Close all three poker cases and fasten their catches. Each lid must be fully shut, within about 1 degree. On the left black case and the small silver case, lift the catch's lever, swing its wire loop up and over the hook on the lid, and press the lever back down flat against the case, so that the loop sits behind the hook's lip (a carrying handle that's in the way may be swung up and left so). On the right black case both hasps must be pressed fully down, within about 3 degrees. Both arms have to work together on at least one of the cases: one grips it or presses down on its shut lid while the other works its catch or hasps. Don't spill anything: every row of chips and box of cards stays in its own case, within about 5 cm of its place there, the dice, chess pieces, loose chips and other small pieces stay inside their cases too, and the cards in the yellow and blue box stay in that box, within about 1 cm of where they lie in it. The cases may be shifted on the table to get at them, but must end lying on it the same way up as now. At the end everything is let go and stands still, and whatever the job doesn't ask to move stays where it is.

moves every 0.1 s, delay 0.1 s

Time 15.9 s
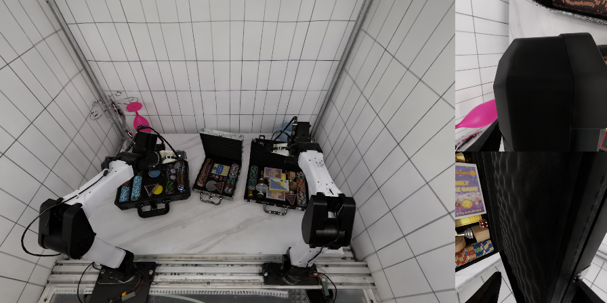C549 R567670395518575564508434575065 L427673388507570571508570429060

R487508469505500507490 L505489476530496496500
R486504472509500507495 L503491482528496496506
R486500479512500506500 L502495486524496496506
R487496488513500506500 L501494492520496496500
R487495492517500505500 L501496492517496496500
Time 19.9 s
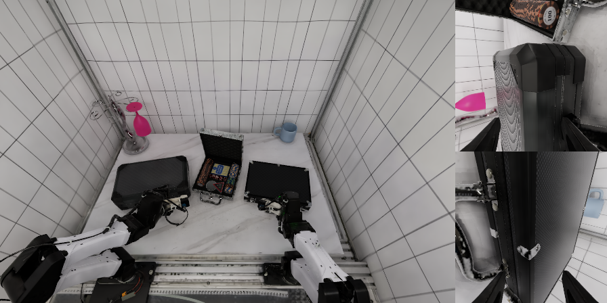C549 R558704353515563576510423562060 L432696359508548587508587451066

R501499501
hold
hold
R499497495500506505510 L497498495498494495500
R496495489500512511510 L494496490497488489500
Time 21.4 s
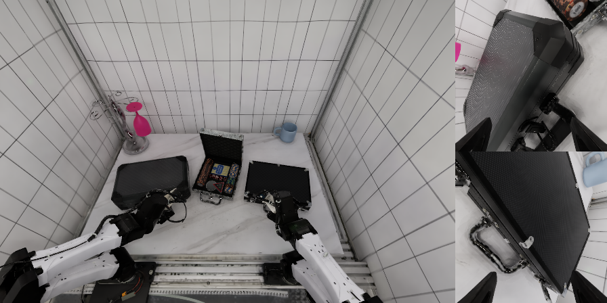C549 R552698346516568571558435549079 L427694349494559581560567456085

R500503488497521516505 L482503488494476481500
R501504487497522517500 L482504489494475481500
R502506488496520515500 L483505490494475480500
R503506490496518512500 L483506490494476480500
R503505491496516510500 L484507490493477480507
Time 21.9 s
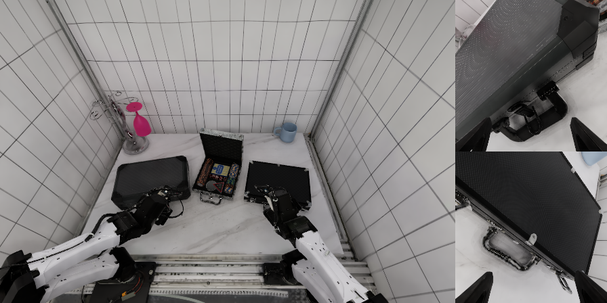C549 R550697345516572568579450534086 L422696346488566574583548471085

R503505492497515510500 L485507489493477480507
R503504492497514509500 L487506489493477480500
R502504492497513509500 L488505489493478480500
R501504493497513509507 L487505489493478481500
R500505493497512509507 L487505489494478481500
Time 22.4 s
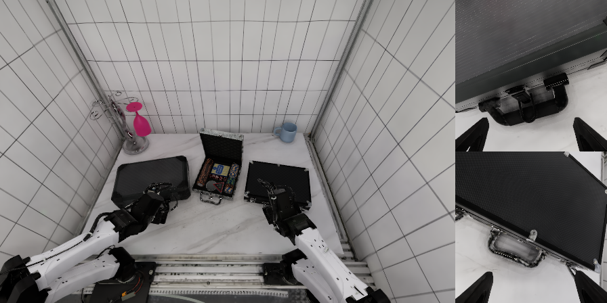C549 R550697344517575564590462521087 L418699344486574565596525492091

R500505493497509507500 L491503491495484486500
R500505493497509508500 L493503491495486488500
R499504493497511510500 L493504491495487488500
R499504493497512511500 L491503491495485488500
R498505492496516514500 L492502493496489491500
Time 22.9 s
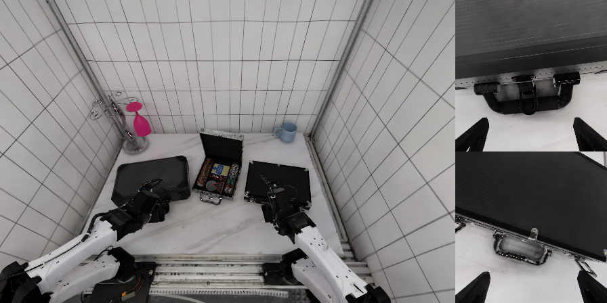C549 R549697343515577562596473510092 L415701342487580559599508510091

R498506492496518516500 L495501494497493495500
R498506491496520518500 L497500495497496497500
R498506491496521519500 L496499495498497499500
R500506491496516514500 L496499495498498500500
R501504493497510508500 L495499496498498500500
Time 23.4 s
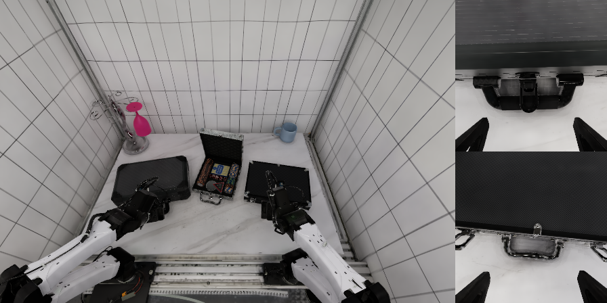C549 R547698343511581558599494490092 L415701341489582557599502516091

R502504493497506503500 L496498497
R503504494497503501500 L497498498
R504504494497502500500 L499498499
R504504494497501499500
R503503495497501499500
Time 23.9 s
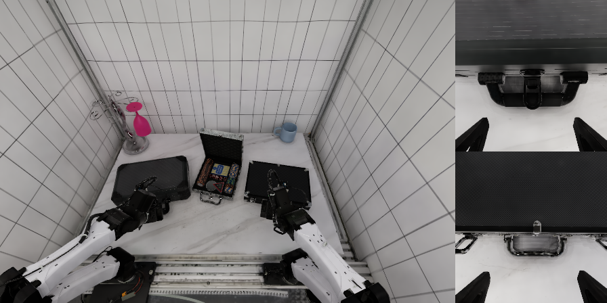C549 R546698342510582556599499484092 L414701340488583555598502518091

R502502496
R502501498
hold
hold
hold
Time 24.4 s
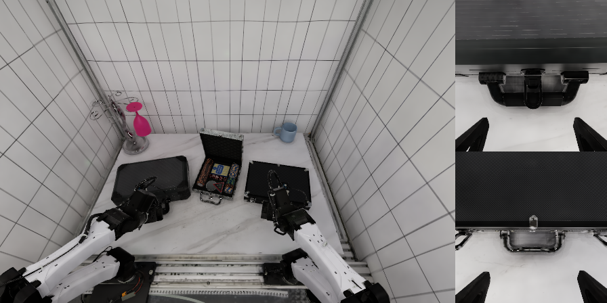C549 R547699341511583554599498483092 L414701340488583555598502518091

hold
R515496503 L501504503500500500481
R529492505 L501508505500500500481
R538489507501500499500 L501512507500500500490
R523491506501495499500 L501511505
R520495508500492499482 L501514505500501500480
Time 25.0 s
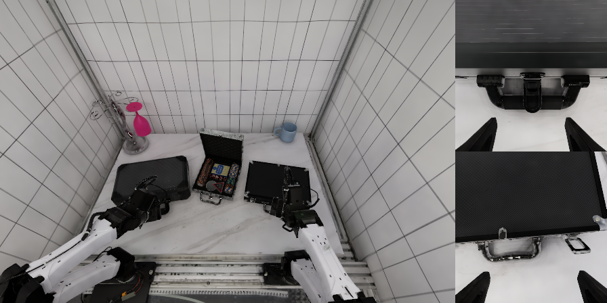C549 R558697342516583554597499474092 L414702341488583555598502519073

R523496510500491500482 L501518505500501501480
R528495512501493500490 L500520504500502501489
R527500518502492500460 L500522504500502501490
R525505523503490500460 L500521505500502501490
R516505521504490500466 L501517505500502501494
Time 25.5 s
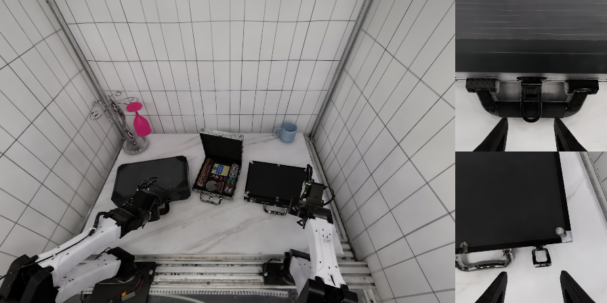C549 R571697344515585550596498473046 L414707343487583555598501520047

R507499518506491499486 L501518504
R498493515507492498492 L501519503
R495501508506493499500 L500517501
R495511502504495499500 L500513499
R494519496503496500500 L500506500
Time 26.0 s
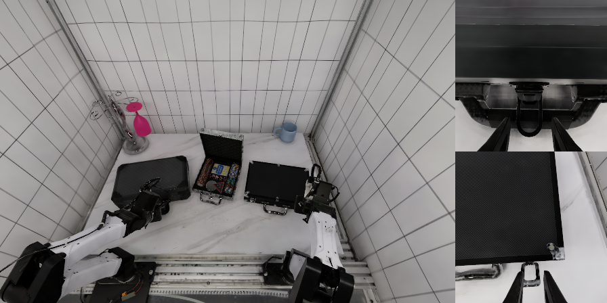C549 R575699347513584552597498478022 L414712345487583555598501520044

R493525490502497500500 L500506498
R494519493502497500500 L499507496
R495515495502497500500 L499508496499502502500
R495515496502497500500 L499507496
R495517494501497501500 L499504498
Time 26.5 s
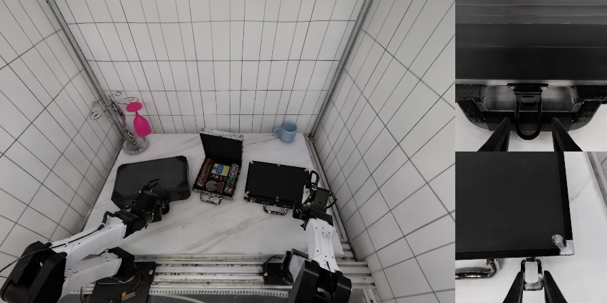C549 R574705344513583553598498479022 L414713345488582556598501519044

R495515494 L500502499
R495514496 L500502499
R495514497 L499502499
R495515496 L499503499
R495516496 L500503499
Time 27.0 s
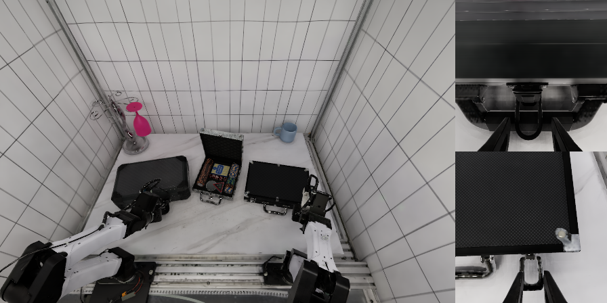C549 R574708343513583554598498479022 L414713345488582556598502519044

R495515496 L499503498
R495513496 L499503498
R495511497 L499502498
R495510497 L499503498
R495509497 L499503499
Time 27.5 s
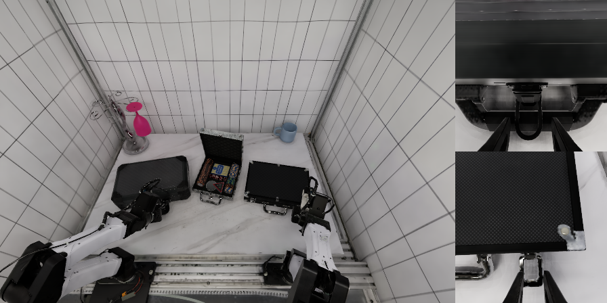C549 R574710343513583555598498479022 L414713345488582556598502518044

R495509497 L499503498
R495509497 L500503498
R496508497 L499502498
R497505498 L499503498
L499503498
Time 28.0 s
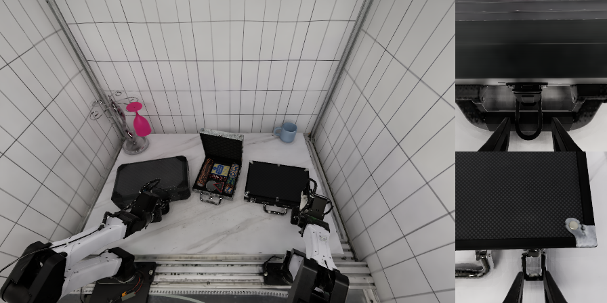C549 R573712342512583554598499481022 L414713345488582556598502518044

L499503498
L499503498
L499502498
R501505502 L499503498499500500478
R502511503501501499500 L499503498499500500478
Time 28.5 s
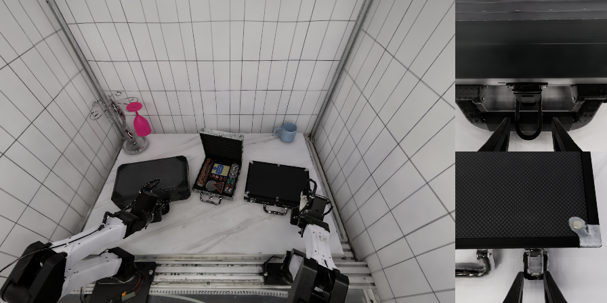C549 R573712342511583554598499481022 L414713345488582556598502518039

R503512506 L500500494499500500488
R503510510 L503498491499500499495
R505502516 L504495487499501499495
R506498519503501498500 L503493485499500500495
R506495516503501498500 L503491486499500500505
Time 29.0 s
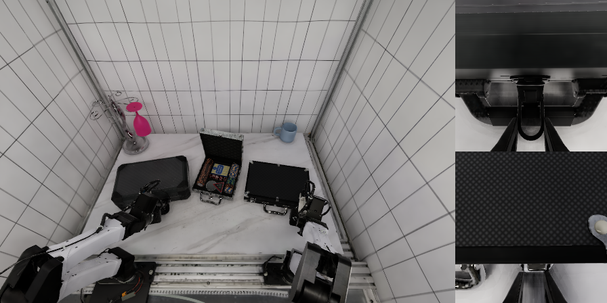C549 R573718343510585552598500482022 L414712343488582556598502518027

R506491515504501498500 L503490487
R505491512504501498500 L502489489
R504491510503501498500 L502489491
R504491510503501498500 L502490492
R504491509503501498500 L502490493
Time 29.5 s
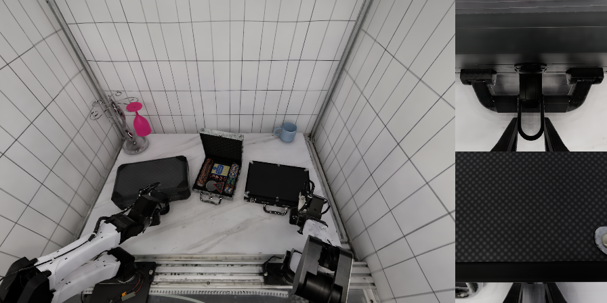C549 R573719344510584553598500482022 L414708340487581557598502518027

R504491509503501499500 L501489494
R504492508503501499500 L501489495
R503494506 L501491495
R501497503 L501494495
L501496495
